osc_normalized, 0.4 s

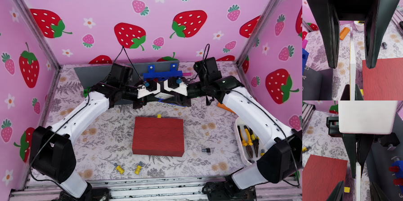R 319 -45 273, 16 85 -50, 97 -4 23, 39. L 330 -6 241, 6 -88 -48, -97 5 -22, 4. Camera -90 42 874, 55 -4 -84, -5 -100 1

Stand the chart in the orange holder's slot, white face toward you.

[0.000, 0.000, 0.000, 0.000, 0.000, 0.000, 0.14, 0.000, -0.001, -0.003, 0.000, 0.000, 0.000, 1.00]
